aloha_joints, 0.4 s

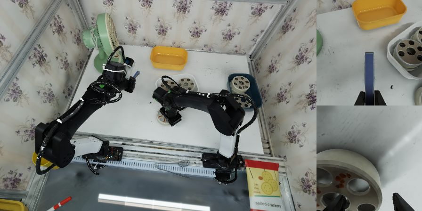R joints 52 110 74 -55 0 104, 199 -30 32, 0 0 -100, -77 -64 0, 56. L joints -23 66 52 -25 1 0, 326 171 208, 72 -29 -62, -37 -93 0, 10. Camera -196 8 894, 49 3 -87, 7 -100 0
[-0.397, 1.156, 0.909, -0.428, 0.020, 0.004, 0.11, 0.907, 1.928, 1.289, -0.960, -0.004, 1.815, 0.63]

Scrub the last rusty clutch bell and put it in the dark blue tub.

[-0.397, 1.156, 0.909, -0.428, 0.020, 0.004, 0.00, 0.904, 1.954, 1.311, -0.956, -0.004, 1.821, 0.63]
